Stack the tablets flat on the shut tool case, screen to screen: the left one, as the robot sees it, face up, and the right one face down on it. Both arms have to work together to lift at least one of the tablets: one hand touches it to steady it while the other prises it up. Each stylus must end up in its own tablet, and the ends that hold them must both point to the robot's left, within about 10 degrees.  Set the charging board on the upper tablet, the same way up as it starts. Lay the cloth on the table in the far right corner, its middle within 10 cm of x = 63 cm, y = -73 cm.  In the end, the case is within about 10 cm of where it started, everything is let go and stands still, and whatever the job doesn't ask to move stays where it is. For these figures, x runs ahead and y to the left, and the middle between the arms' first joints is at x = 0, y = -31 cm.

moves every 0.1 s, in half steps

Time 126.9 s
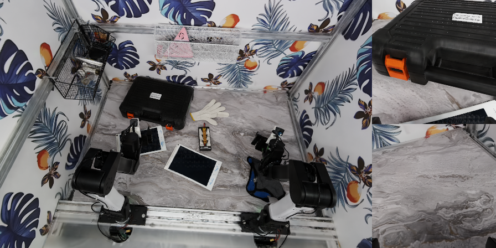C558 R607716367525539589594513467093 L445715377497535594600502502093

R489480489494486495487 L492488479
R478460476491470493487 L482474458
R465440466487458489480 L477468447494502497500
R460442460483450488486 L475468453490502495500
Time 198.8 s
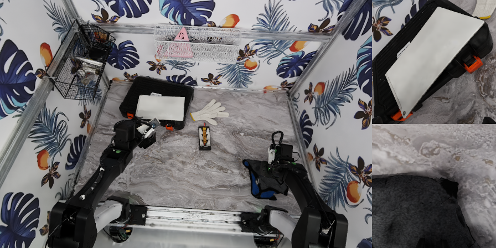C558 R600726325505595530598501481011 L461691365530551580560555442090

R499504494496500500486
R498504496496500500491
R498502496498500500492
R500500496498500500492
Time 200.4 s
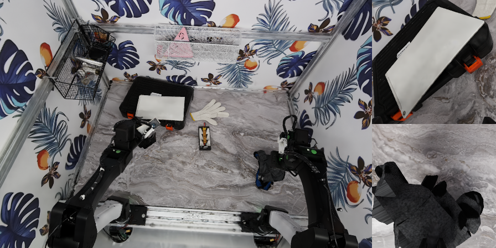C558 R599698324504596527598501481009 L461691365530551580560555442090

R502486504
R501484508506500499491
R501484508506500499491
R501486508506500499491
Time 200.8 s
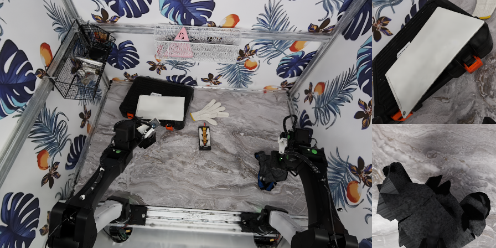C558 R599698324505596527598501481009 L461691365530551580560555442090

R501490506
R502494502
hold
hold
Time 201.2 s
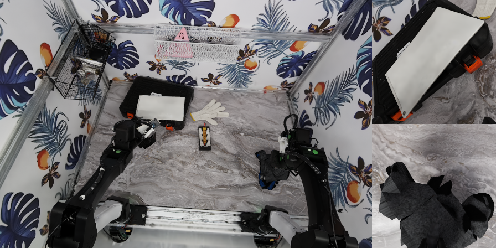C558 R599697324505596528598501481009 L461691365530551580560555442090

hold
hold
hold
hold
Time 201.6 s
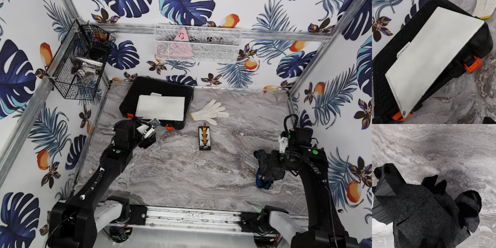C558 R599697324505596528598501481009 L461691365530551580560555442090

hold
hold
hold
hold
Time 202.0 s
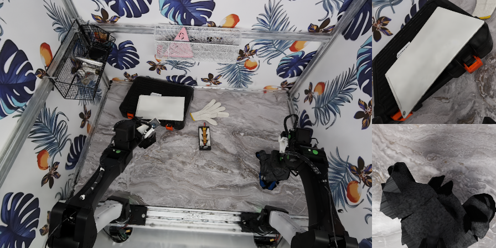C558 R599697324505596528598501481009 L461691365530551580560555442090

hold
hold
hold
hold
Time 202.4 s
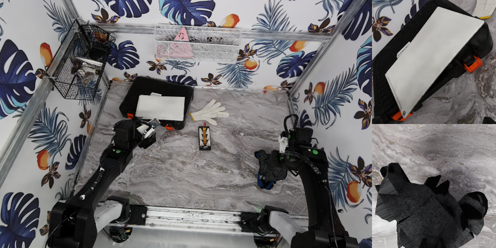C558 R599697324505596528598501481009 L461691365530551580560555442090

hold
hold
hold
hold
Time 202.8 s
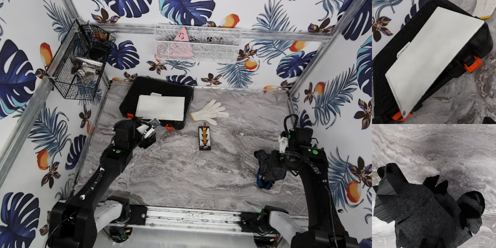C558 R599697324505596528598501481009 L461691365530551580560555442090

hold
hold
hold
hold
